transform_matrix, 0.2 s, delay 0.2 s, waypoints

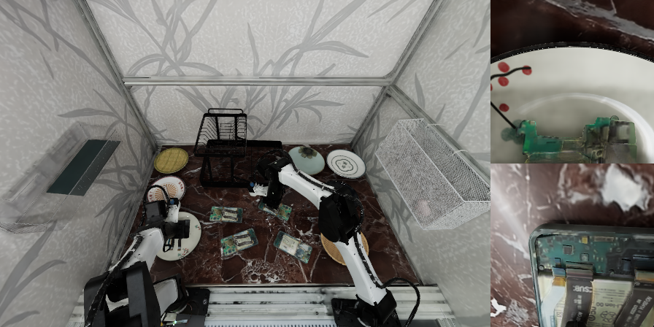R 355 -13 24, -14 3 -99, 91 -39 -14, 0. L 239 374 23, 43 3 -90, 7 -100 0, 81. Camera -42 80 795, 64 4 -77, 6 -100 0
right matrix: 0.385 0.913 -0.135 0.355 0.922 -0.385 0.029 -0.013 -0.025 -0.136 -0.990 0.024; gripper: 0.000
left matrix: 0.899 0.070 0.433 0.239 0.062 -0.998 0.032 0.374 0.434 -0.002 -0.901 0.023; gripper: 0.081

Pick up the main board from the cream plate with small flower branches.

right matrix: 0.296 0.950 -0.103 0.365 0.955 -0.295 0.024 -0.017 -0.007 -0.106 -0.994 0.041
left matrix: 0.907 0.083 0.414 0.233 0.076 -0.997 0.032 0.372 0.415 0.002 -0.910 0.016; gripper: 0.053
